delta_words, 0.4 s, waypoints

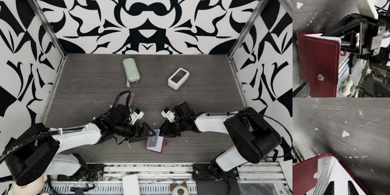R 76 816 271, -73 68 -9, 68 73 8, 18. L 14 747 238, 86 51 -8, 51 -86 -4, 87. Camera 839, 1 86 51, 100 -1 0

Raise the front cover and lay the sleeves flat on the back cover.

R right 6 down 4 near 4 tipnear 1 tipright 1 close 1 L left 2 down 2 near 3 tipnear 1 open 1
